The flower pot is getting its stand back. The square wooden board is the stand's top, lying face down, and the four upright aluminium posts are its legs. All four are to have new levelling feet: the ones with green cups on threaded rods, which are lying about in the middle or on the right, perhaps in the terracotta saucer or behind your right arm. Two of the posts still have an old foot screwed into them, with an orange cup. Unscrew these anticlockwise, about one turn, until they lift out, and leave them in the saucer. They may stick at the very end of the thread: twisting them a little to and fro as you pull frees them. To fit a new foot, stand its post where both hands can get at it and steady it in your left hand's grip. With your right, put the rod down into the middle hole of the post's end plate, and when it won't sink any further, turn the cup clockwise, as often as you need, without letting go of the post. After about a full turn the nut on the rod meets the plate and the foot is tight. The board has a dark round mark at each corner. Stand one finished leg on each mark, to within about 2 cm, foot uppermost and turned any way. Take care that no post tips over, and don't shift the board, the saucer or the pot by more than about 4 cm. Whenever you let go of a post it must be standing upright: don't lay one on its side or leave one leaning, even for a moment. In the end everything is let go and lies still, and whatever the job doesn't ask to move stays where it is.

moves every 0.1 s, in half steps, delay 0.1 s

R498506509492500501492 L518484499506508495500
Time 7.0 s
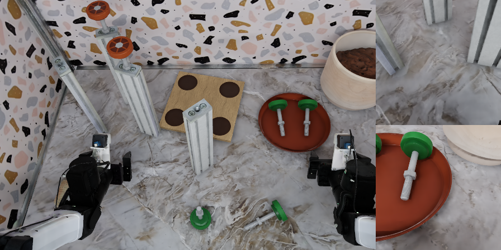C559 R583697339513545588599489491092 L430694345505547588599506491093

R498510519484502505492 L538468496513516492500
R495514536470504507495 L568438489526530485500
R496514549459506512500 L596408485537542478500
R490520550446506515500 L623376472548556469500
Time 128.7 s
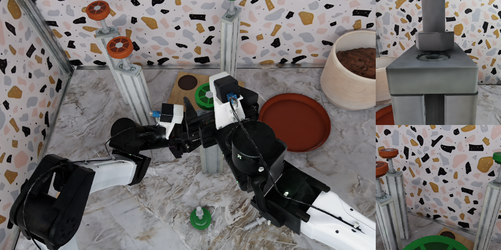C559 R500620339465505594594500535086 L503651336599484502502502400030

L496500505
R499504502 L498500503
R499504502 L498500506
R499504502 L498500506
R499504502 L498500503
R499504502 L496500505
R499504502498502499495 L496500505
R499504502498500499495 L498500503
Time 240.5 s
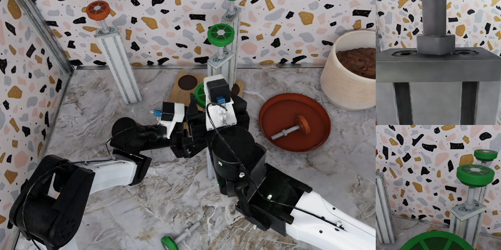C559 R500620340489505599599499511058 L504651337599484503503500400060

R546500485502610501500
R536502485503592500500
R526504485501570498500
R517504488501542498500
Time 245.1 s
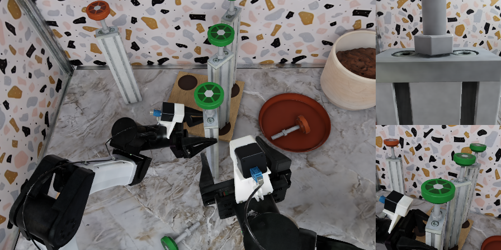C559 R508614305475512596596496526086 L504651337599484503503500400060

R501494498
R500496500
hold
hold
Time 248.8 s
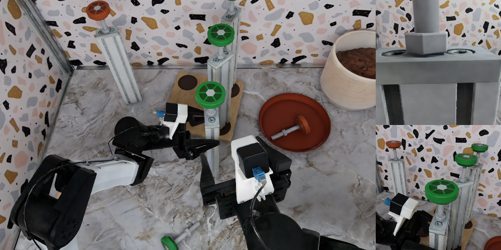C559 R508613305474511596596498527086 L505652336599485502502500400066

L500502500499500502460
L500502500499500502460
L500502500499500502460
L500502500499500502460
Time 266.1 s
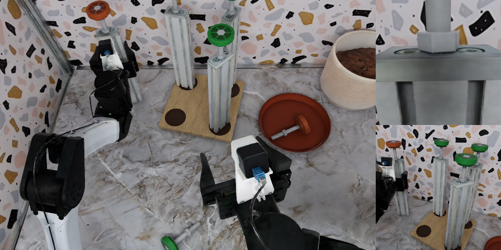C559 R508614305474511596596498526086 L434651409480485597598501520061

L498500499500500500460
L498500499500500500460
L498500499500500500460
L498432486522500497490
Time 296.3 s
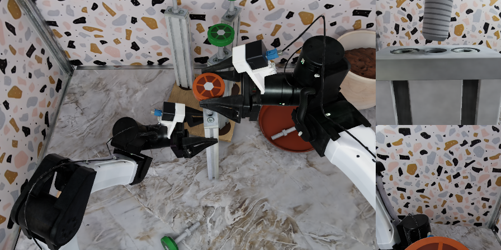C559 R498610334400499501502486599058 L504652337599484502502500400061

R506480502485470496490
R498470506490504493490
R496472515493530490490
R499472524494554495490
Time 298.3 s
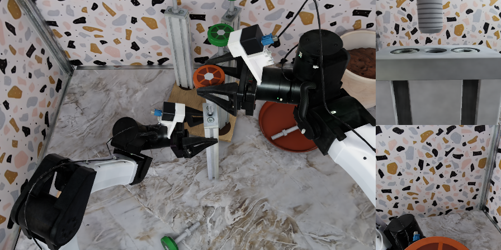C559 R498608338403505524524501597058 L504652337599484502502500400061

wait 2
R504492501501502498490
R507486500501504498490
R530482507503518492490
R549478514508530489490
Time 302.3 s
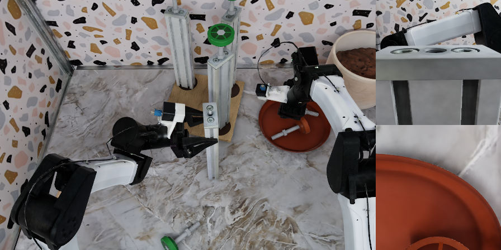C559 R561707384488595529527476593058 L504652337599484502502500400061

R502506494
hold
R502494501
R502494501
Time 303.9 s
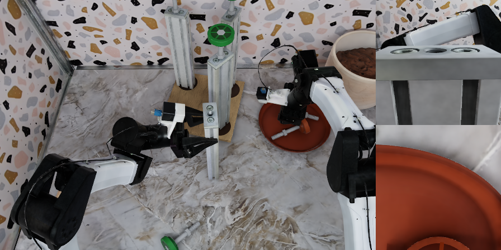C559 R561709383488596527528478593073 L504652337599484502502500400061

R499494502
R500476500
R498460496498500499500
R493432482496496499500
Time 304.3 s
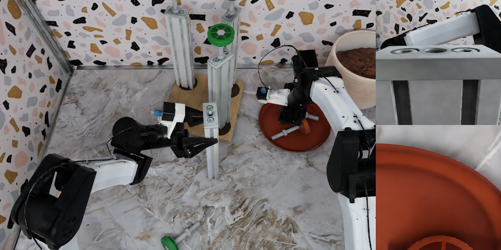C559 R561707383488596526528478594073 L504652337599484502502500400061

R487414468491494498500
R473402430485484496500
R457388400481476496500
R444384371479468494500
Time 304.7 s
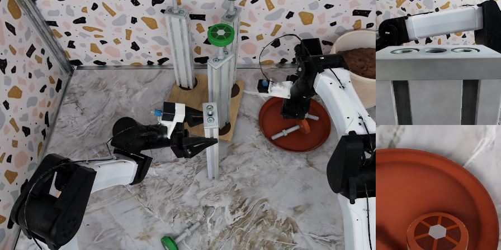C559 R559694378488597522524481595073 L504652337599484502502500400061

R438388356481464496500
R441410341479462494500
R447430333476460492500
R451448331476460492500
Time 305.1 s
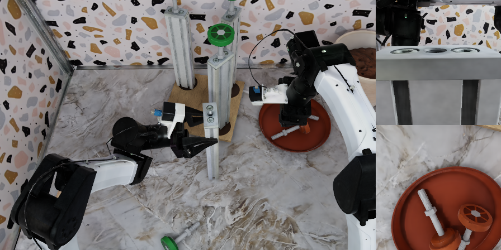C559 R549674356486598514506487599073 L504652337599484502502500400061

R452456330478460493500
R452468330480460493500
R451472331482460494500
R439486347489462494500
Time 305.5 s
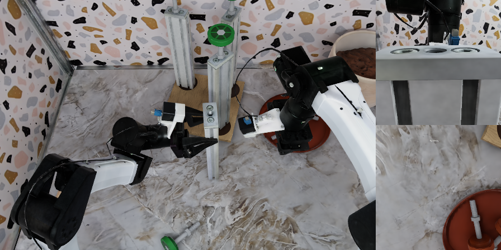C559 R540666331487599504484494599073 L504652337599484502502500400061

R429500362494464495500
R404516391501470498500
R385528417508476503500
R364542441511482508500
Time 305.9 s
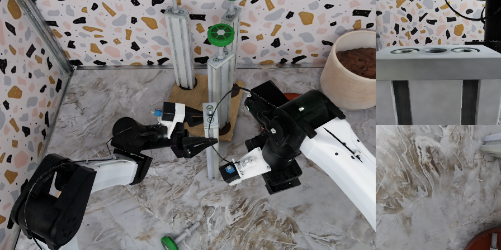C559 R525665309487599500463495593073 L504652337599484502502500400061

R353552453512484511500
R351566456509484512500
R351580456506482509500
R363604453498482506500
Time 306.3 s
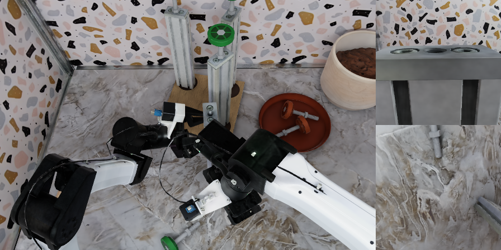C559 R502671298481598503450488586073 L504652337599484502502500400061

R371612449495480504500
R396600455493482502500
R414584461492486504500
R442564471493490502500
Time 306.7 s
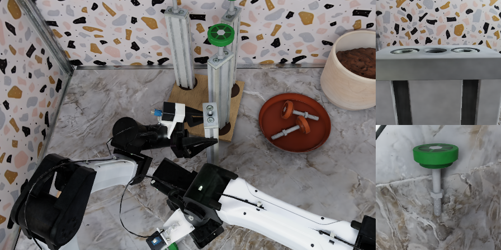C559 R485685289480598498439490579073 L504652337599484502502500400061

R458550479493494502500
R478538486
R488532489
R494530491495500496500
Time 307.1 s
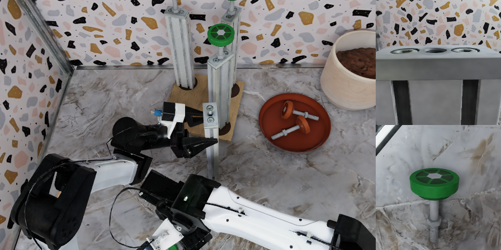C559 R480688288478597497437489577073 L504652337599484502502500400061

R499530492495500494500
R499530492495500494500
R499530492495500494500
R500528493495500494500
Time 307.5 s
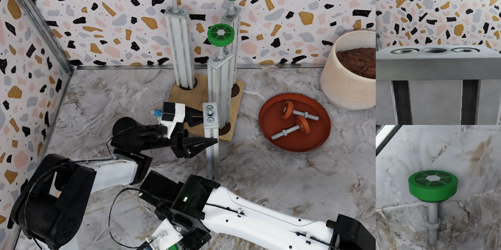C559 R480689288478598496437489577073 L504652337599484502502500400061

R500524493
R501514496
R500506497
R501504498
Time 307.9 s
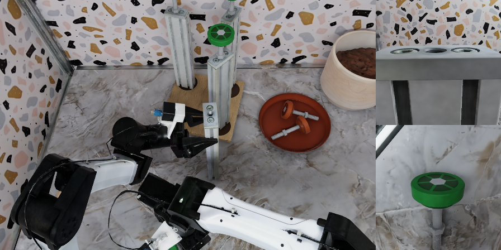C559 R480691287480598495437492577073 L504652337599484502502500400061

R501504498
R501504498
hold
hold
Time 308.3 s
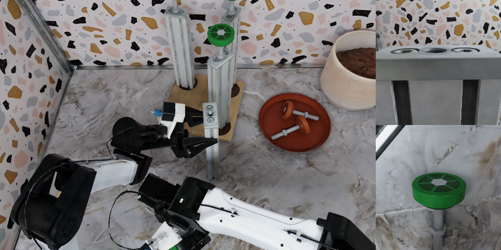C559 R480692287481598494437492577073 L504652337599484502502500400061

hold
R492508497502502501511
R484518495502502501511
R470532490500504503507
R460544490502504504500
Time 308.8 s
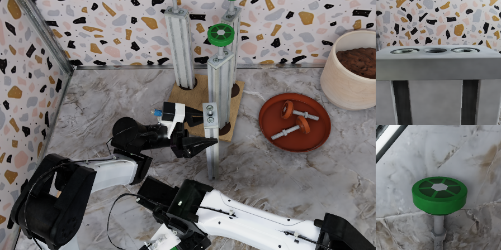C559 R478694285480598494437492578083 L504652337599484502502500400061

R457556490502506504500
R454560491504506505500
R464552495504504505500
R474542498505504504500
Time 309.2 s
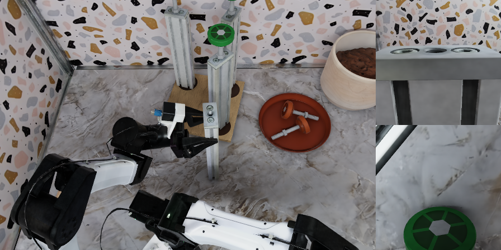C559 R473704282481598493438493578083 L504652337599484502502500400061

R485528504
R490518507503502502500
R494510508
R500506507
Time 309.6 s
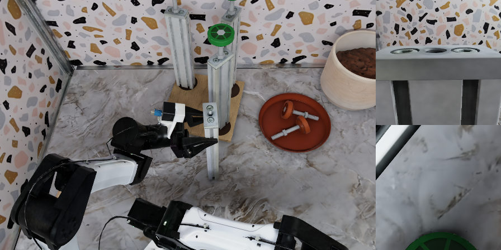C559 R471709281480598493439493579084 L504652337599484502502500400061

R500502507
R501500506
R500496507
R500496507
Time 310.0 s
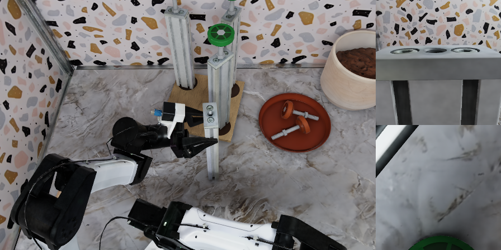C559 R471709281480598494439492579084 L504652337599484502502500400061

R500496507
R500496507
R500496507
R500496507
R501496506
R499496504
R499496504
R500496503
R499496502
R499496502
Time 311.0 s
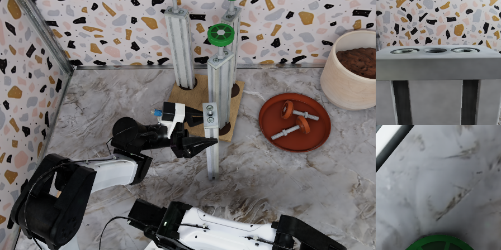C559 R471709282480598494439492579084 L504652337599484502502500400061

R499496502
R499496502
R498496499
R498496499
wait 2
R499496502501500498460
R499496502501500498460
R499496502500500500460
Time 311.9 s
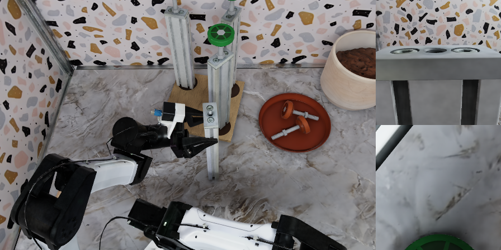C559 R471709282480598495439492579057 L504652337599484502502500400061

R500498500500500500460
R498498499500500500460
R498496499500500500460
R502478501
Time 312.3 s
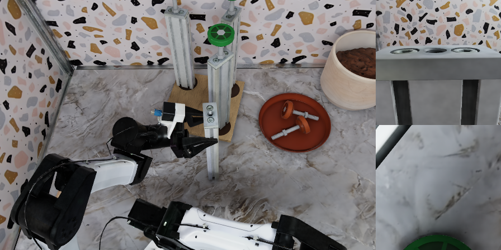C559 R471709282480598495439492579058 L504652337599484502502500400061

R504458501499502502490
R512420504500506510490
R519388504500512517490
R530346510499520532490
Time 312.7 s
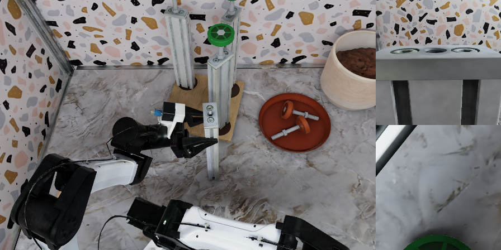C559 R472702282479598496440490579058 L504652337599484502502500400061

R542328517495526544490
R553330522486530549490
R555340523479530552490
R547346528473526552490
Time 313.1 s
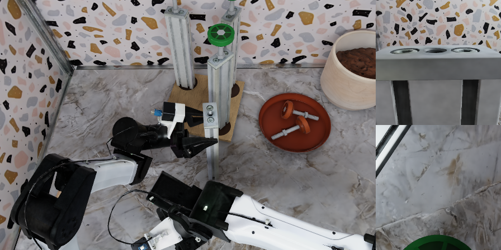C559 R480672288454589502458477588058 L504652337599484502502500400061

R544350528469522554490
R540344530470520557490
R534328535475518561490
R533312532481516568490
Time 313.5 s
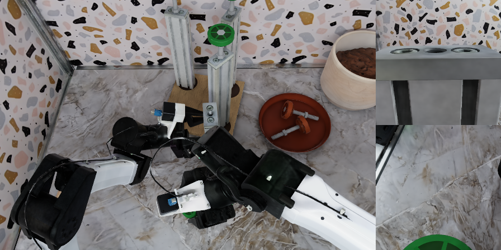C559 R489651297434575502480479596058 L504652337599484502502500400061

R536306529485514571490
R540310527486512572490
R537308530489510574490
R529318544489502574490
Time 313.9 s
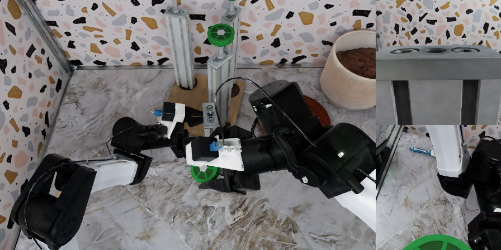C559 R498625305415552510501483598058 L504652337599484502502500400061

R521324556491496576490
R511356578490484570490
R503392597488474563490
R493446607484462548490
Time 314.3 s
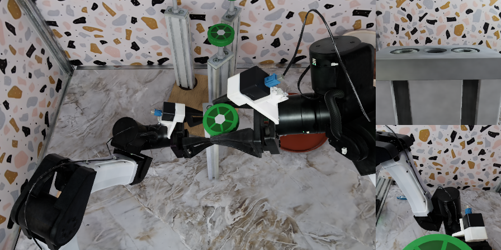C559 R503604319403522511509491599058 L504652337599484502502500400061

R492482601485454536490
R487504568491448526490
R485516536497448518490
R485516504503456512490
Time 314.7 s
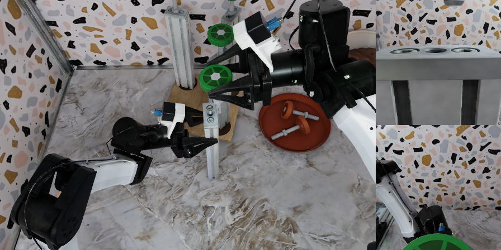C559 R500607337401510493493504600058 L504652337599484502502500400061

R488516489506464512490
R493518482504474508490
R496514489505482506490
R495508494505488506490
